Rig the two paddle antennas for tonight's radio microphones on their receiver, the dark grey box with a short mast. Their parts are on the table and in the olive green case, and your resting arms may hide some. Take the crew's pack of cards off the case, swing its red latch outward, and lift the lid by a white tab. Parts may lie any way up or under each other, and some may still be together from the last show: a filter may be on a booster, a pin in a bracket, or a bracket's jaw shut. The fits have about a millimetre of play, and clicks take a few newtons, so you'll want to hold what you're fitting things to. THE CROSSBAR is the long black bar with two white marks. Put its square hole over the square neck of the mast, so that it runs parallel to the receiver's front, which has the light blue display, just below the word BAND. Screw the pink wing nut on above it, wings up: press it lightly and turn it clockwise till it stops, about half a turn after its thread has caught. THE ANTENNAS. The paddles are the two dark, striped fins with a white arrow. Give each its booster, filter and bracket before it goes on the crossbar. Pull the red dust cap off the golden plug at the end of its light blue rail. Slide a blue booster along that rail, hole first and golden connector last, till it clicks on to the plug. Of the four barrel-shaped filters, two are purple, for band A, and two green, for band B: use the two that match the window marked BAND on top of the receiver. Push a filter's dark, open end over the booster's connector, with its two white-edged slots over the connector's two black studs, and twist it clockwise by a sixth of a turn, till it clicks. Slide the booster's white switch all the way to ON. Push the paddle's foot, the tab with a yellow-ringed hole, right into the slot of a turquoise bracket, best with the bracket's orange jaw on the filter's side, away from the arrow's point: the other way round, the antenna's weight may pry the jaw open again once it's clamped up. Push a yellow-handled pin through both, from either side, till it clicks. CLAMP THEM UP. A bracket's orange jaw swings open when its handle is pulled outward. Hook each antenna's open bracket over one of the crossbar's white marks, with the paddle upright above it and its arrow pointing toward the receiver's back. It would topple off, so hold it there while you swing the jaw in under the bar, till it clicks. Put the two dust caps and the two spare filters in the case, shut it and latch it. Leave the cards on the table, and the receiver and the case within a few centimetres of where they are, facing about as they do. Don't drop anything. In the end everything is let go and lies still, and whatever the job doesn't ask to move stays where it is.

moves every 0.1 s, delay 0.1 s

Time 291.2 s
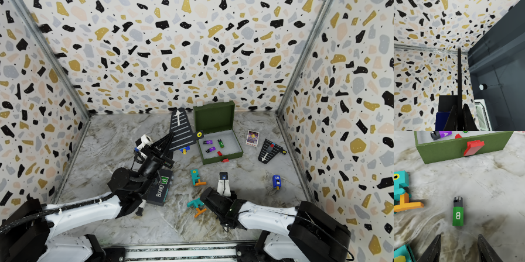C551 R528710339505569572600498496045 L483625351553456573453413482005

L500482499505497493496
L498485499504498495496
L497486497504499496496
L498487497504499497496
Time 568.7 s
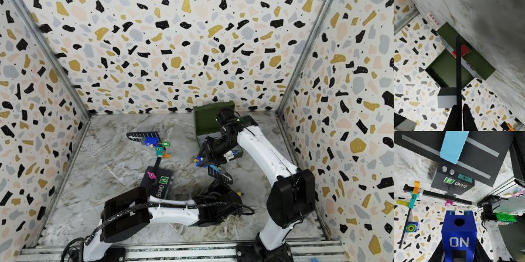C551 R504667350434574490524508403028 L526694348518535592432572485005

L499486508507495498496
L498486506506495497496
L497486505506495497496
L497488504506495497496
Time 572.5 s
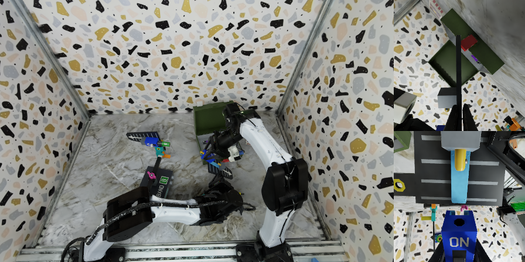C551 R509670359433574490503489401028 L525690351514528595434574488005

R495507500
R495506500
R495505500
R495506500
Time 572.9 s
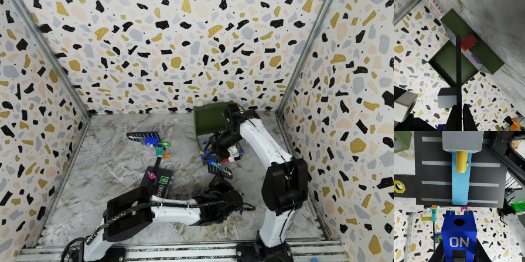C551 R509670359433574491503490401028 L525690351514528595434574488005

R496506500
R497505501
R498503500
hold
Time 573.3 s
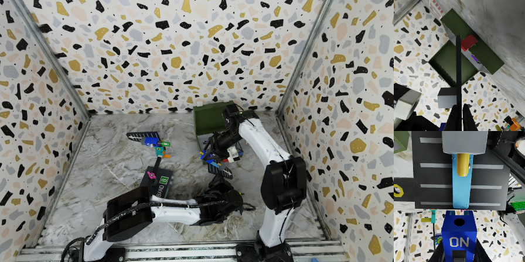C551 R509672360433573489503488401028 L525690351514528595434574488005

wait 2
R500500498
R500500497501499501490
R500500497
R501499497
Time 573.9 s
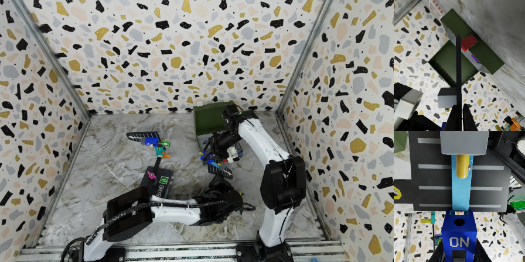C551 R509672359433573488503487401028 L525690351514528595434574488005

R501498499
R502498499
R503498499
R504499499
R505500499
R505500498
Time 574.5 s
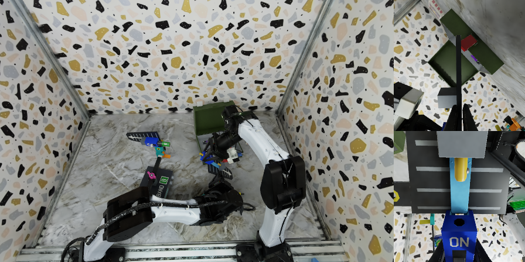C551 R509673359433573488503487401028 L525690351514528595434574488005

R506501497
R507501497 L501497500
R507500497 L501496500
R505498498 L501496500
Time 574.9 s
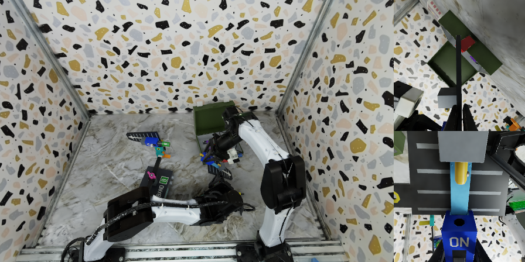C551 R509674359432573487504487401028 L525691351514529595433573487005

R504497498 L501496501
R504497498 L500496501
R504497498 L500496501
R504497498 L501496500
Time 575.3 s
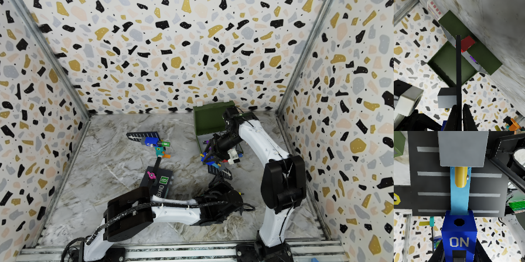C551 R510675359432573487504487401028 L525691351514529595433573487005

R503496498 L501496500
R502496498 L500497500
R501497499 L499498501
R501498499
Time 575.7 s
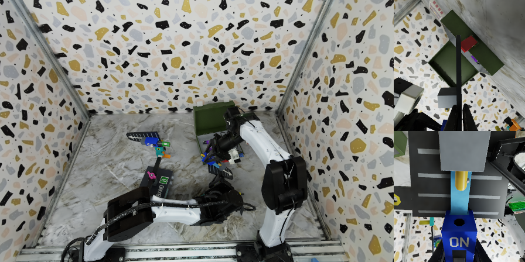C551 R510674359432573488504488401028 L526690351514528595434574488005

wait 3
R500500499499501498490 L499500500
R500500500499501496490 L500500501
R500500500499501497490
R501500500499501497490
R504502501498503496490
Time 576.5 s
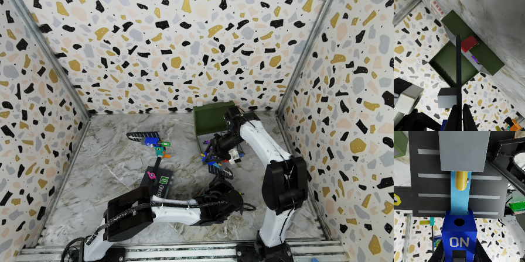C551 R510674359432573488504488401028 L526690351514528595434574488005

R506505501497505495490
R508508501496505495490
R509510500496504496490
R512512498498501497490
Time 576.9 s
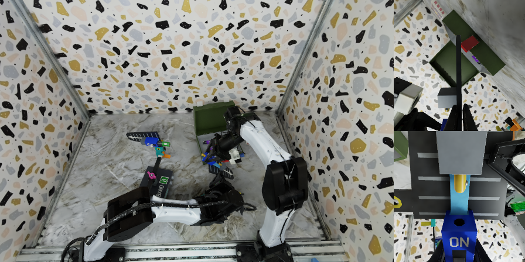C551 R511674359433574489502487401028 L526690351515528595434575488005

R513513497500498499490
R512513497 L499502501
R511512497 L499502501
R509511498500500498490 L499502501
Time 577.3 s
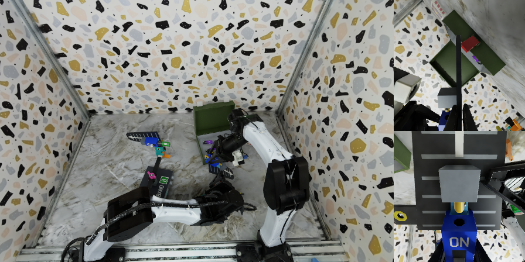C551 R515677358434574489502486401028 L526690351515528595434574488005

R508510499498502497490
R507509500497503497490
R508510499498502497490
R509511499499500498490
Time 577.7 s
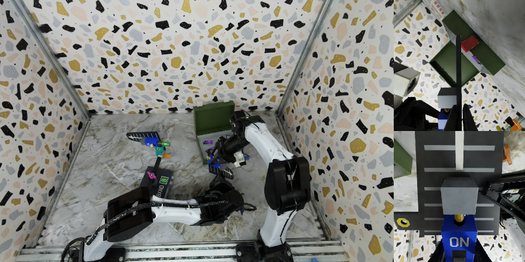C551 R516679358434574489501486401028 L526690351514528595434574488005

R509511498
R506508498
R504507499
R504507499
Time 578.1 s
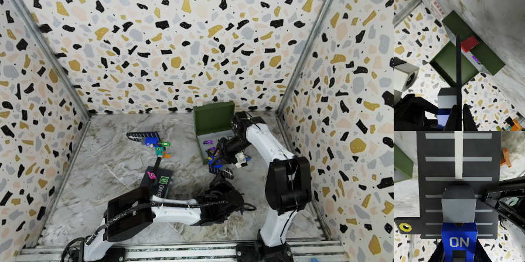C551 R518680358433574489500486401028 L526690351515528595434574488005

R504507499
R504507499
R504507499
R504506499
R504506499
R504505499
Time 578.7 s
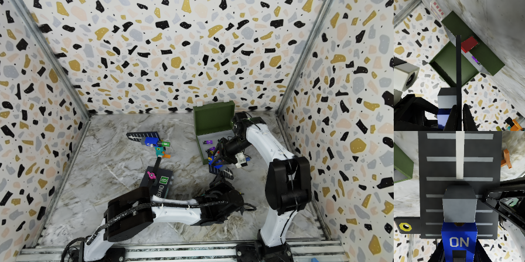C551 R518680358433574489501487401028 L526690351515528595434574488005

R503505499
R502504499
R501503499
R500502499
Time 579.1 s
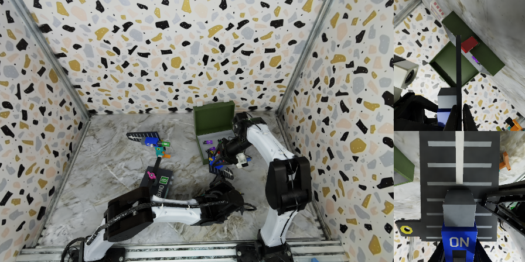C551 R519681358434575489501486401028 L526690351515528595434574488005

R500502499
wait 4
R500500499500500500490
R501499499501499501490 L500500501
R501499499501499501514 L500500501
R501499499501499501514
R501499500501500501511
R498497503502500502500 L503500497
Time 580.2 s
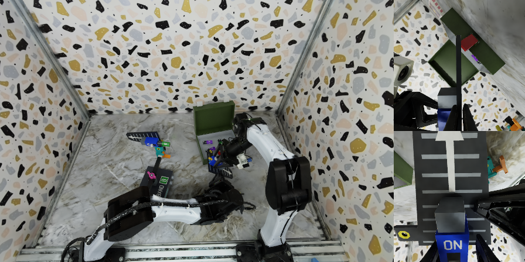C551 R520682357436576488501486401040 L526690351513528595434574488005

R498497503502500503500 L504500497
R498496503502500503500 L504500497
R498497503502500503500 L503500497
R497496502 L502500497
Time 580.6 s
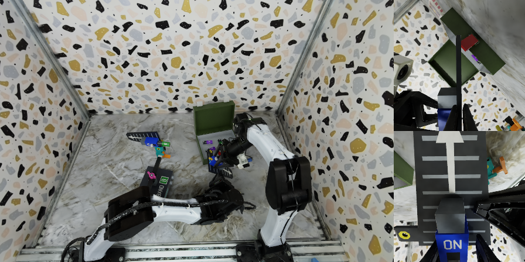C551 R520682357436576488501486401040 L526690352513528595434574488005

R496496502 L502500497
R496496502 L502500497
R497496502 L502500498
R497497502 L502500498
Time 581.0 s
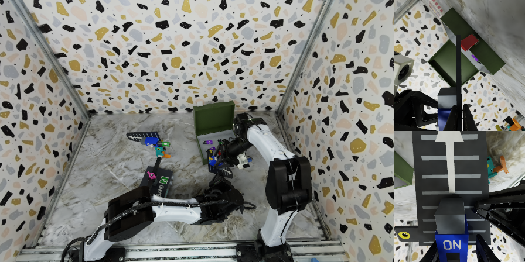C551 R520682357435575488501486401040 L526690352513528595434574487005

R498497502 L502500498
R499498502 L502500498
hold
hold
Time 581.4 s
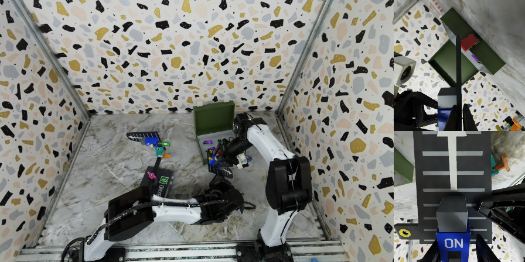C551 R519681358434574489502487401040 L526690352513528595434574487005

hold
R508490501
R516481502
R519477503504496499540
R520478503508492499540
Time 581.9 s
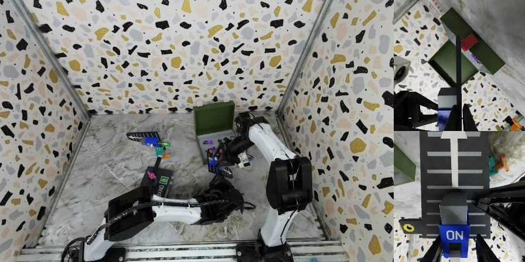C551 R521679359434574490502488401050 L526690352513528595434574487005

R514489499511486498525 L499502501496506497496
R510498497514482497505 L496504502493511494496
R508503498516479496500 L493506501490516491496
R508504500519479495500 L490499502490518488496
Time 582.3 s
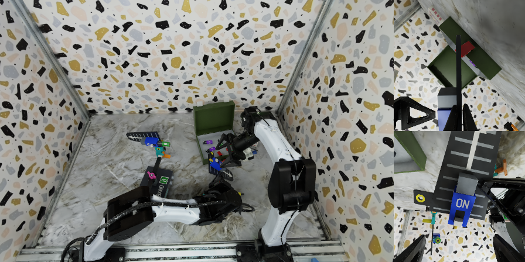C551 R524674359434574491513500401084 L525694351519533593433573487005

R508504502520478495500 L494489503491519484496
R508503502521478495500 L499484501491520483496
R508503503522478495500 L502484498492521483496
R508503503522478495500 L501486496492522483496
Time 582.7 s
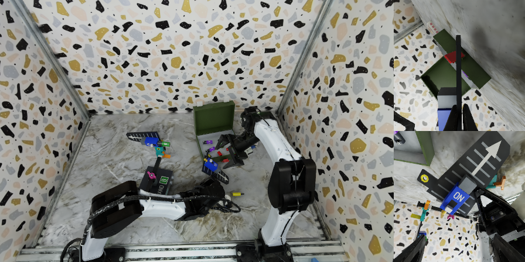C551 R526675359436576492532517407084 L520698352534542584438577486005

R507504503522477495500 L500487494492522483496
R507506503522477495500 L499486493492522483496
R507508503522477495500 L503482493496517486496
R507508503522478495500 L507479493499513488496
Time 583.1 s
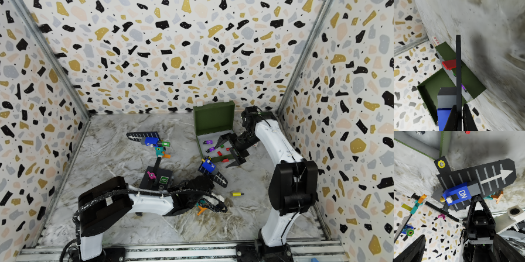C551 R527675360438578495550534421084 L517700352551548571444582485005

R504509503518482495500 L509478494502509490496
R501509503513487496500 L507479495503506492496
R499511503510491496500 L504480497504504493496
R498512503508493496500 L502480498504503494496
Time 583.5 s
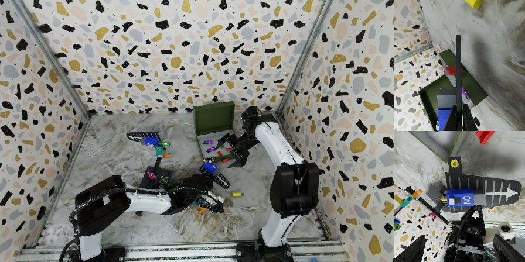C551 R527677360440580497562545435084 L518699351558548566447584486005

R498511503507494496500 L502482499504503494496
R499508504506495496500 L502486501503502496496
R500505504505496497500 L501493501502501498496
R501504503504497497500
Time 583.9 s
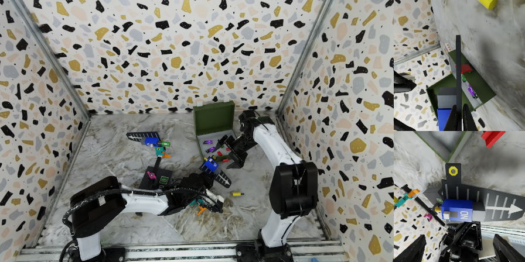C551 R526679360440580498565547440084 L519694350562542566451587490005

R502504502503498497500 L499502501
R502504501502499497500 L499502501
R502504501502499497500 L499502501
R502503501502499497500 L499502500
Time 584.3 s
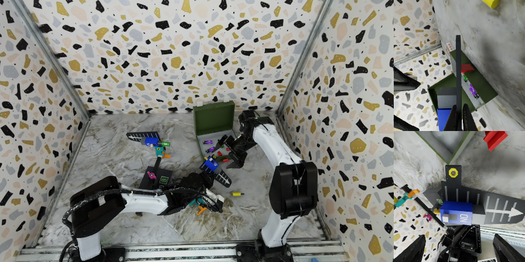C551 R526680361441580498566547441084 L519694350562542567451587491005

L499502500
L500502500
L500502500
hold
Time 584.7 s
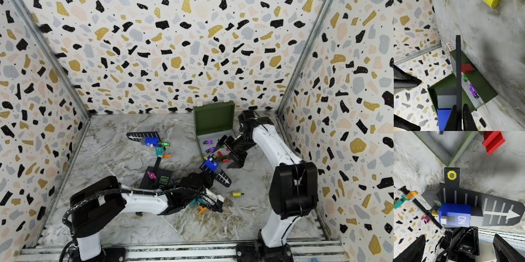C551 R526680361442582499567547443084 L519694351562542567451587491005

L500502500
L500502500
hold
R495506498499501501500
R492512496
R492512496498501501500
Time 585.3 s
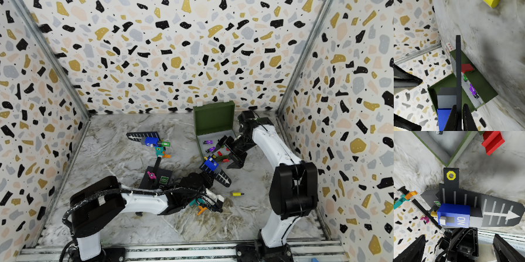C551 R526681360443582499568547443084 L519694351562542567451587491005

R492510500
R493507504
R493507503499503501500
R493507502499502501500
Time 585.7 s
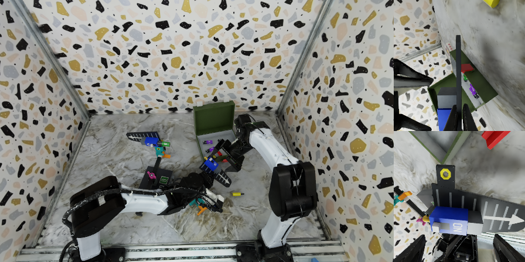C551 R524685359443582498568546443084 L519694351562542567451587491005

R494507502
R494507502
R496505503
R497504502
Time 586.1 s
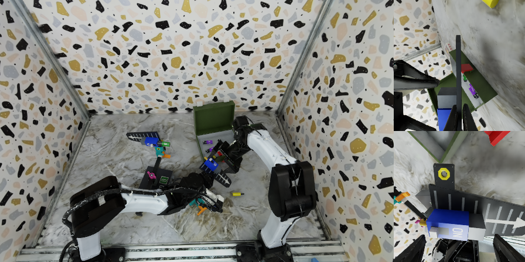C551 R522687359443582498568546443084 L519694351562542567451587491005

R499503502498502501495
R499502501498502501495
R499502501498502501493
R499502501498502501495
